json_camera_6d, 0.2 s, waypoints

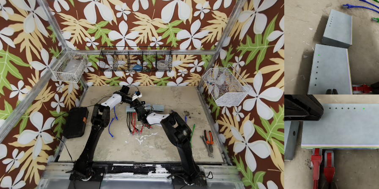R 14 167 995, -2 3 100, 100 -6 3, 6. L -12 89 1032, 88 37 30, 5 56 -83, 0. Camera 886, -2 -65 -76
{"right": {"position": [0.014, 0.167, 0.995], "rotation": [-0.065, -0.998, 0.027, 0.998, -0.064, 0.025], "gripper": 0.006}, "left": {"position": [-0.012, 0.089, 1.032], "rotation": [0.475, -0.743, -0.472, 0.052, 0.559, -0.828], "gripper": 0.000}}

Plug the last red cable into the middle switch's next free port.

{"right": {"position": [0.013, 0.167, 0.995], "rotation": [-0.065, -0.997, 0.027, 0.998, -0.065, 0.026], "gripper": 0.000}, "left": {"position": [-0.012, 0.096, 1.040], "rotation": [0.474, -0.742, -0.473, 0.052, 0.560, -0.827], "gripper": 0.000}}
